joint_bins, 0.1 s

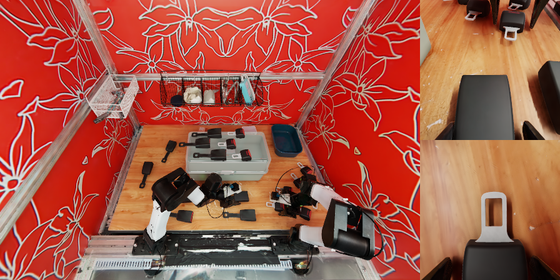R joints -18 76 30 -49 -24 -100, 165 -287 17, 7 41 -91, 99 -17 0, 71. L joints -47 117 39 44 37 21, 212 -75 18, 1 -90 -44, -100 -2 2, 63. Camera -129 66 887, 65 0 -76, 0 -100 0

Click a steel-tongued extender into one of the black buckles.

128 128 128 128 128 128 183 128 128 128 127 128 128 161
